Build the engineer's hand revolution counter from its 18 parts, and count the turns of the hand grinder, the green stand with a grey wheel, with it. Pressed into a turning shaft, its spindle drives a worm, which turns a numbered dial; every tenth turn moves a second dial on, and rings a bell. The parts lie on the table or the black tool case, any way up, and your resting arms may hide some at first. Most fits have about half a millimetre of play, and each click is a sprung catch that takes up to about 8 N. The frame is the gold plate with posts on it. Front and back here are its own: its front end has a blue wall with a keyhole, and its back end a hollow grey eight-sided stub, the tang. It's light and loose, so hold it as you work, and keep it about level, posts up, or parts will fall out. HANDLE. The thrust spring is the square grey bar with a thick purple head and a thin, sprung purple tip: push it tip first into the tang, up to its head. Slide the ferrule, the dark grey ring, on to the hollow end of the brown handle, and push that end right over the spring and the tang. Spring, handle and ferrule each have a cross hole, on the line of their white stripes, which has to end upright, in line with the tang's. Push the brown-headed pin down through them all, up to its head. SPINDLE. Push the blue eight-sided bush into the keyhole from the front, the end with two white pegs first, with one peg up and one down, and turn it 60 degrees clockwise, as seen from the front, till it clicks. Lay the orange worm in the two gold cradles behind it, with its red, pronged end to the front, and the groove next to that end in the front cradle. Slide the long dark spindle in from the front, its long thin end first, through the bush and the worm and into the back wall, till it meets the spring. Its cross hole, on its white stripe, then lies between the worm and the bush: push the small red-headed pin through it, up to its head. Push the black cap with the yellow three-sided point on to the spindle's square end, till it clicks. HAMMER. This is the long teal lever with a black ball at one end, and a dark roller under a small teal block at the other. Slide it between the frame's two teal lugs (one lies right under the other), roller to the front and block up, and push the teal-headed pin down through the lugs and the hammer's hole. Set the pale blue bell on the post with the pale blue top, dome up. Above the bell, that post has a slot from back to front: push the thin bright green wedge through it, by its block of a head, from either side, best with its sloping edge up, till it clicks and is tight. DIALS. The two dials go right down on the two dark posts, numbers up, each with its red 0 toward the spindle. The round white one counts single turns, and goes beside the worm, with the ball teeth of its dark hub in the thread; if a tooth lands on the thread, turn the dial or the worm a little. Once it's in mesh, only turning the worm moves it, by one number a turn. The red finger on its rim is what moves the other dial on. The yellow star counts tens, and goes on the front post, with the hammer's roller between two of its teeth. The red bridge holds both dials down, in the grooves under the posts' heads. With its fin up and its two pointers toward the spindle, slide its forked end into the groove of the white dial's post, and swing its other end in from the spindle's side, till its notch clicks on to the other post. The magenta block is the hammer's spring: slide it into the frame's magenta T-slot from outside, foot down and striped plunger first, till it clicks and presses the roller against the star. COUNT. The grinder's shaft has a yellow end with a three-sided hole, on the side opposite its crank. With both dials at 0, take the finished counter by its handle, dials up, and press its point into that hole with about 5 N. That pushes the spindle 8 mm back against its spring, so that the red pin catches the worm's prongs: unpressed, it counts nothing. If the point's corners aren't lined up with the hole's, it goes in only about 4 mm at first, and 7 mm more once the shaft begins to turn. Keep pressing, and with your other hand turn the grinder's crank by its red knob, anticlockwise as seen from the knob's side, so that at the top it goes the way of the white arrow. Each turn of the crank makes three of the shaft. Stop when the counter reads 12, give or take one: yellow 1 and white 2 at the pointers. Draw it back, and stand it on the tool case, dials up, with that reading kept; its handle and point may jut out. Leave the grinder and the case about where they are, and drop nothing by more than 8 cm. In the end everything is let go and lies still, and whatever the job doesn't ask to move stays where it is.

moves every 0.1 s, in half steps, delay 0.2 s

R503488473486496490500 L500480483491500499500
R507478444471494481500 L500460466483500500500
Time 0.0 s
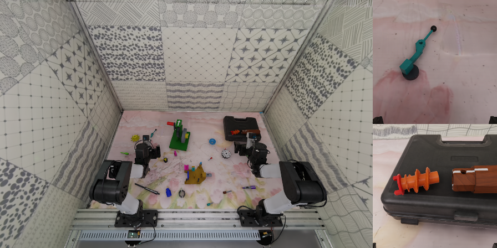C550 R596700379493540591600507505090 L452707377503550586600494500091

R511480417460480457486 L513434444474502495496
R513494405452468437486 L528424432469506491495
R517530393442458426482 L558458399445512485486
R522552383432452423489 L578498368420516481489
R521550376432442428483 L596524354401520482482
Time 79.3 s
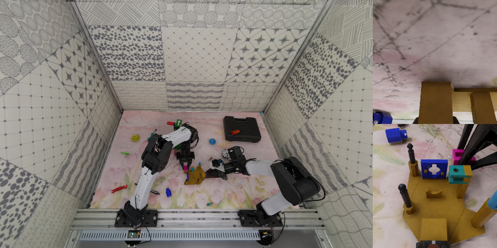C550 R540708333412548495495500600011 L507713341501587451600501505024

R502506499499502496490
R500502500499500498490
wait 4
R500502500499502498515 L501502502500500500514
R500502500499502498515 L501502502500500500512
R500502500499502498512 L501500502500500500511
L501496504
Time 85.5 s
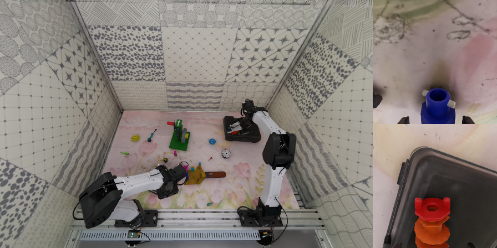C550 R594698401493596525473474593049 L483717308498600501595502532047

R487514499 L507506502
R489512498 L504506499
R488512496 L502506499
R488512496 L501504497
R488510496 L501504497
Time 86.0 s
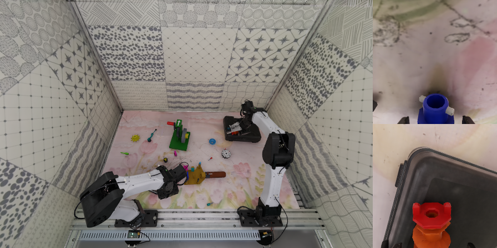C550 R594699401493596526474474593049 L484718308499600502595501532047

R489504500
R494502500
hold
hold
R499500498499500503460 L500500500500500500460
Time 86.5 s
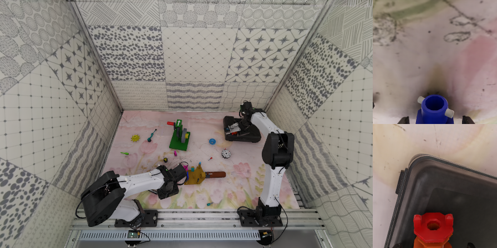C550 R593700401493596525474474593049 L484719308499600500595501532047

R499500498499500503460 L500500500500498500460
R499500498500500500470 L500500500500498500475
R502500499500500500472 L498500501500498500476
R502500499500500500472 L500500500500498500476
R502500499500500500472 L500500500500500500476
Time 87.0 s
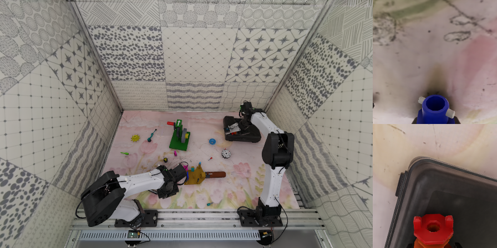C550 R592701401492596525474474593028 L484719307499600500595501532026

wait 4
R502476493498508501490 L503474503500508494490
R506452487498514501490 L506448504498518490490
R512436459500544500490 L515430550507534461490
R519420437504570500490 L527420593516546436490
R525442414508588499490 L520442610520546430490
R524466405514596497490 L526462603524550433490
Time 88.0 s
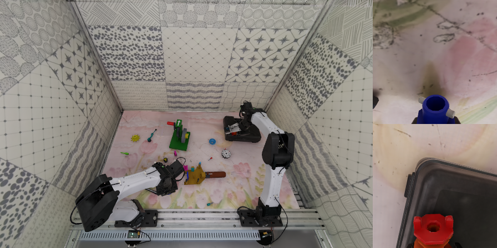C550 R593700397493597522485477596028 L484713312509600500596492528026

R521508421514584497490 L533480588524548439490
R519534443513574495490 L535488581524544446490
R517538472514558497490 L531490571525536452490
R516530485516546496490 L527492567523530459490
R513512499519534495490 L527492558522524468490
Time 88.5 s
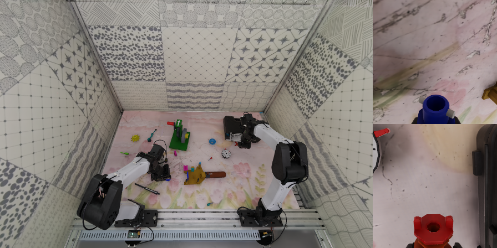C550 R595704375506598517530482594028 L482712328541591500591460513026

R509502507519526495490 L524496551520518473490
R508494514519518495490 L520498542518512480490
R506494517518514495490 L515502535516508485490
R507494519518508495490 L514508525513506489490
R505496519516506496490 L512514515509504490490
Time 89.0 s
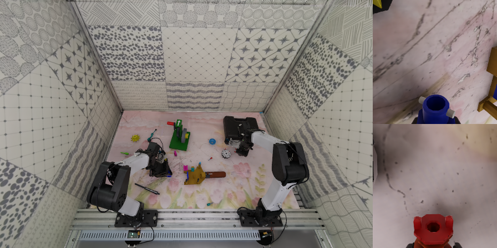C550 R596714369510598515547482587028 L484716334552585500585448503026

R505500518513504495490 L510510509506504493490
R505502518511502496490 L510502509506504493490
R506500515509502495490 L509496512506504493490
R504500511507502495490 L508496510506504493490
R505500509507502495490 L507496508507504495490
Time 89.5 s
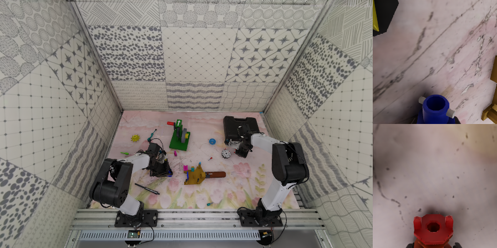C550 R596717370510598518549479585028 L484719335554584501584446502026

R505500509505500496490 L507496508505502496490
R505500509505500496490 L507496506505502496490
R505498509505500496490 L506496504
R505500509505500496490 L504496500
R505500507505500496490
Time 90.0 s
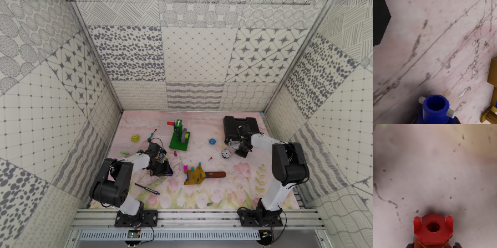C550 R596717370511598519549478584028 L485718336555583502583445500026

R505498507505500496490
R507500506505500496490
R507500506505500496490
R505500507504500494514 L500500500500500500514
R505500507502500495514 L500500500500500500509
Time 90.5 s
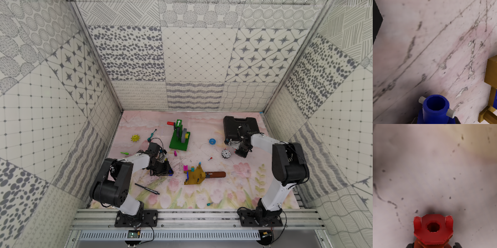C550 R596717370511597520549478584028 L485718336556583502583444499026

R507498506502500495513 L500500500500500500508
R505496509
R505494509
R503496507
R502496506
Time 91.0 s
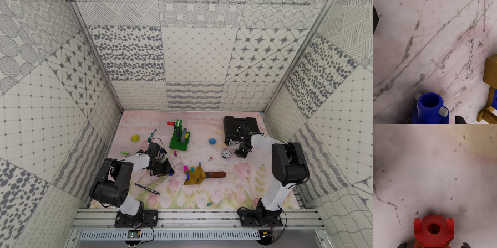C550 R596717370511597520549477584041 L486718336557582502582443499035

R500496506
R495478493499500503500 L481484496497500503500
R491458482495500504500 L467466491496500506500
R483436479497496514500 L457446495508490516500
R478414481500492523500 L456430504525484527500
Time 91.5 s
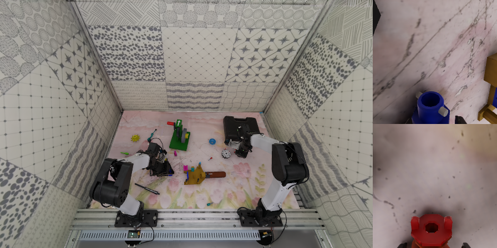C550 R597717370513597519548477584041 L485718335556583501583444500035

R489406487512488549505 L471432496548474542508
R500412494520486569505 L483448483560462552508
R518436491519488572505 L492474469560462552509
R511462485516486569500 L490484485561456547505
R493482481513482562500 L484492504555456537500
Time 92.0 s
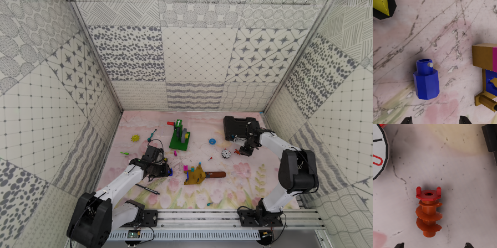C550 R599705369493597524551483584046 L482706331540588526592461491043

R487488483512482555500 L485492510553458531500
R489490487514484548500 L482492515549460522500
R491496488513488544500 L485490516545464517500
R491504488510488543500 L489492515542468514500
R492508490509490541500 L490492514541470512500
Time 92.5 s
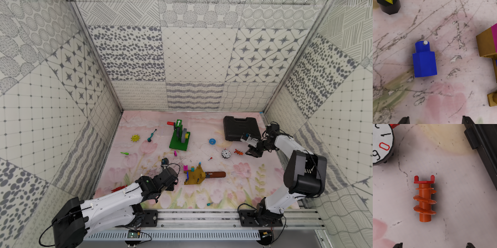C550 R604703367464588530552493585048 L484707323517583553598486490046

R496510491509492540500 L497500508537476514500
R498514488508494538500 L499504503535482512500
R494506489507496529500 L497496508528484506500
R488498492506496521500 L494484513523484498500
R485488495506496515500 L492478518518486495500
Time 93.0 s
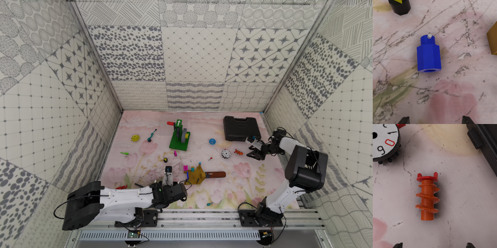C550 R607707366447579531551500586048 L485711321503575566600502494046

R485488495505498513500 L494482517516490496500
R487490494502498512500 L495484515512492498500
R487490494502498512500 L494486513512492498500
R492492495502500510500 L495488510508494499500
R493494494500500506500 L497492508506496500500
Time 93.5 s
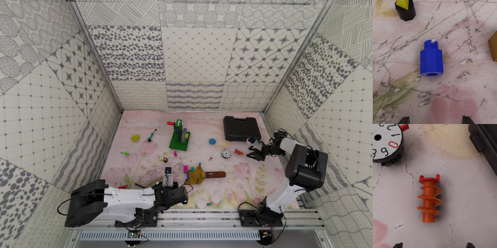C550 R606707366444576532549500587048 L485710322501571570600501498046

R498498494 L500494504
R499498496
hold
hold
hold
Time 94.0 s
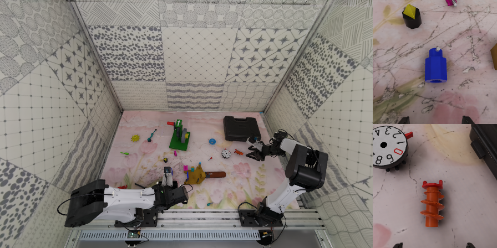C550 R605707366441574532549501587048 L484708323499569573600501500046

hold
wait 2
R486512508499502503500 L501510519497498499500
R472526515 L502518538496496500500
R472524515 L505518535
R470528522 L511526528
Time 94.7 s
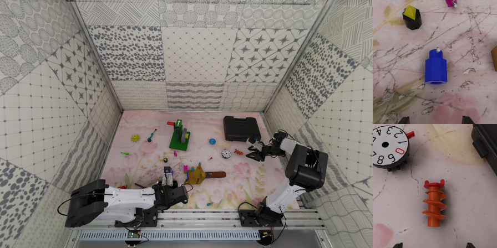C550 R605707365441574532550502587048 L484709324498568573600501502046

R475530524 L515528522497508497500
R477534524499504503500 L510534522495506498500
R478532521 L506534517496506500500
R482528520 L509528514497508497500
R484522519 L508524510497508497500
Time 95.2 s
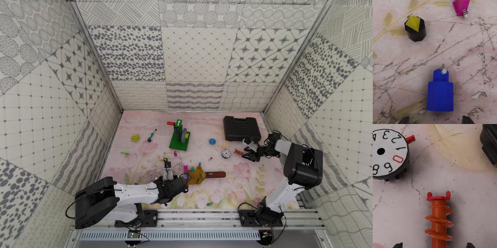C550 R600712367440574531550504587048 L483712331495569572600502506046

R485520516 L507522508497508497500
R487520516 L507522508497506497500
R486522514 L507524506497506497500
R486524514 L505524507497506497500
R487520511 L503518503497506497500
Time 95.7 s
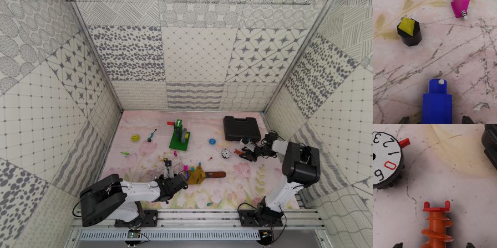C550 R597714369440573532551504586048 L484715334495569573600501505046

R491516510 L504514499497506497500
R495512508 L505512496497506497500
R496512506 L502512493495506498500
R496512506 L502514493496504500500
R496512506 L499514492496504500500
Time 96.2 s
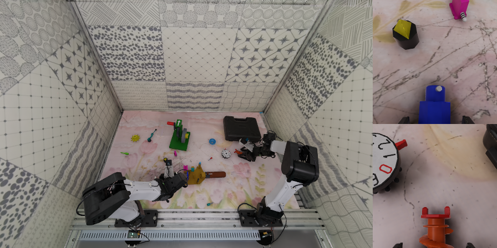C550 R596716369440573532551504586048 L484716336496568573600500504046

R495510504 L500510494
R497506503 L500506496
R501504502
hold
hold
